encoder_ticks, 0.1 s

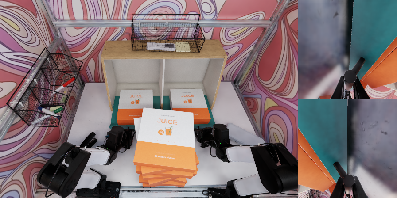R joints 14 85 17 32 -17 96, 314 -179 38, 69 46 -56, -61 -5 -79, 13. L joints -21 76 10 32 4 -104, 286 179 39, 75 -37 -55, 61 5 79, 12. Camera -140 57 870, 63 4 -78, 6 -100 0
2202,3016,2242,2409,1853,3135,13,1808,2912,2161,2413,2093,860,12

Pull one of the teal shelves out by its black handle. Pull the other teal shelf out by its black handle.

2198,3001,2241,2386,1849,3132,52,1808,2887,2162,2378,2093,861,52
